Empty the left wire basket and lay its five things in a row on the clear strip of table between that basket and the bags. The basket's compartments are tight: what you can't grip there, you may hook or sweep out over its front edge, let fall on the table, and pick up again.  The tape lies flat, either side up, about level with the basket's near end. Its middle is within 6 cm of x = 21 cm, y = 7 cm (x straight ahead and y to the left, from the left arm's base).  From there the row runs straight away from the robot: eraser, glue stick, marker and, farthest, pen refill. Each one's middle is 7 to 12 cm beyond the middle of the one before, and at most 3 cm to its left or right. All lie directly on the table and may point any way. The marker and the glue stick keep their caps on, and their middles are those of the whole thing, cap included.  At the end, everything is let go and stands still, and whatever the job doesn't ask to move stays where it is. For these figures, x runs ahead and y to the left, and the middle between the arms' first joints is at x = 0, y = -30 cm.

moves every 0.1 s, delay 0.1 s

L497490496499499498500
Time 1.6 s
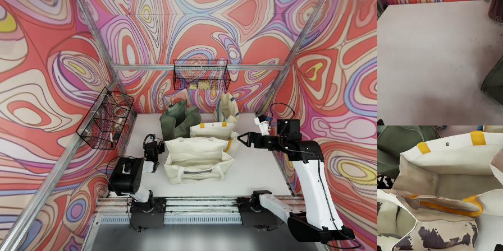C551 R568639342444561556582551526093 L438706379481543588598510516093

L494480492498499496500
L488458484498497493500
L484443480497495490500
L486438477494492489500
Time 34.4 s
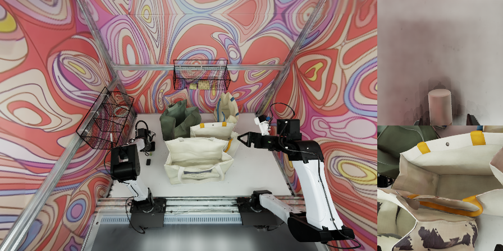C551 R568639342444561556582551526093 L429720375499593538600499506034

L499430484509490501500
L499431475505485500500
L499431472502482500500
L499429473503479500500
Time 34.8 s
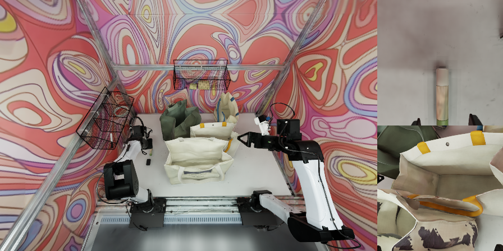C551 R568639342444561556582551526093 L428700370493589546599500514036

L499428474503478500500
L498432475504475501495
L497434478505473502495
L496436480506472503490
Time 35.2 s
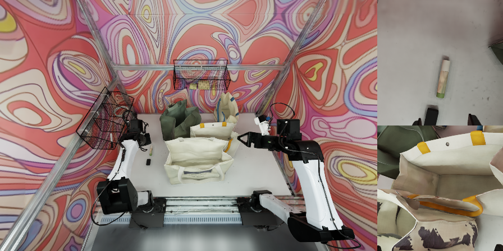C551 R568639342444561556582551526093 L429678364484587547595500532033

L494435481507471504490
L492434481508470505490
L491435480509469505492
L482446482506468505492
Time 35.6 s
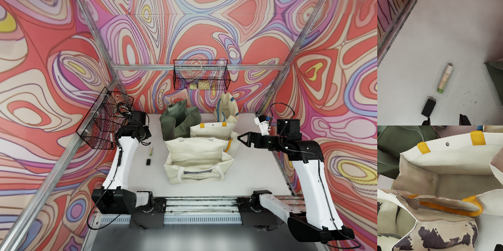C551 R568639342444561556582551526093 L430658361470582549585500553019

L474457483503468504495
L462469485501467504500
L456476485500468504500
L449482485500468504500
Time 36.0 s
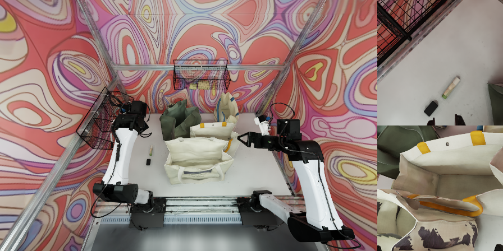C551 R568639342444561556582551526093 L425645360455579541567500574014

L449485487500469504500
L450491489502471504500
L451496490503472504500
L465497490503480503500
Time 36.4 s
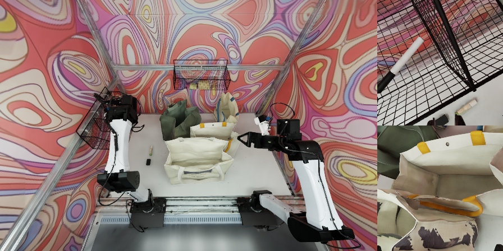C551 R568639342444561556582551526093 L409643359443578524542503591014

L466500493505482504500
L465505494506482504500
L465507496506483504500
L467509498506484504500
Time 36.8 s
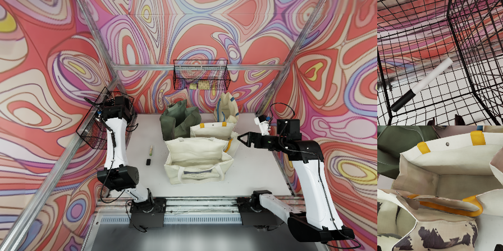C551 R568639342444561556582551526093 L399646356439578514525502597014

L471508500507486505500
L473508500506487505500
L478505500506490505500
L481501500506491505500
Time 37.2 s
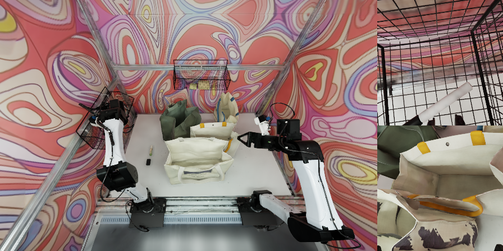C551 R568639342444561556582551526093 L391651355436577508513500599014

L483501499505492504500
L485499498505493504500
L486500497504493504500
L487500497504494504500
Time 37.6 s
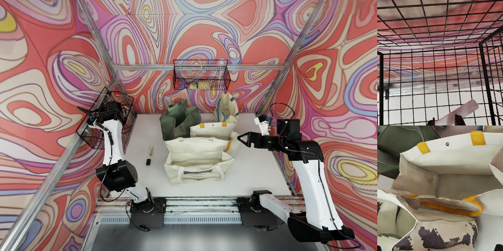C551 R568639342444561556582551526093 L387653355435576507508498600014

L487499496504494504500
L487498496504494504500
L489496496504495504500
L492493497503496504500
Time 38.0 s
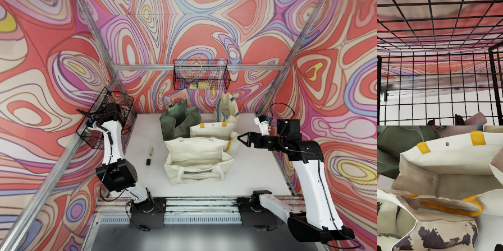C551 R568639342444561556582551526093 L385656355435576505505497600014

L494492497503496504500
L495491496503496504500
L495491497503496504500
L495491497503497504500
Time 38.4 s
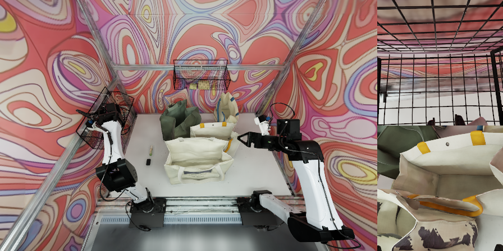C551 R568639342444561556582551526093 L384656355434575505504497600014

L496492497502497503500
L497493497502498502500
L498494497
L499495498
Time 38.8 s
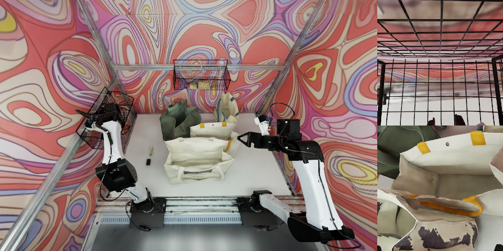C551 R568639342444561556582551526093 L383655354432574504502496600014

L500495499
L501495500
L501496500
L501497500
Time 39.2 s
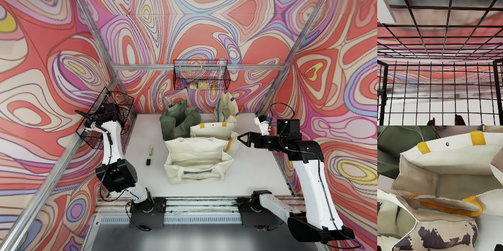C551 R568639342444561556582551526093 L383654354432573504501495600014

hold
hold
hold
hold
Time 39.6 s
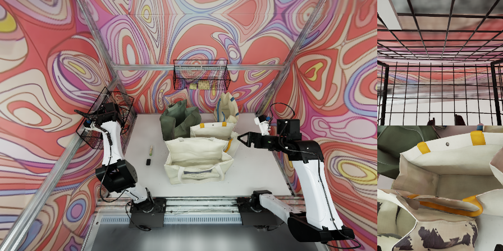C551 R568639342444561556582551526093 L383654354432573505501494600014

hold
L500504500
L500507500
L500513500
L500519500499501499500
L499521501
L499520501
L499514500498501498500
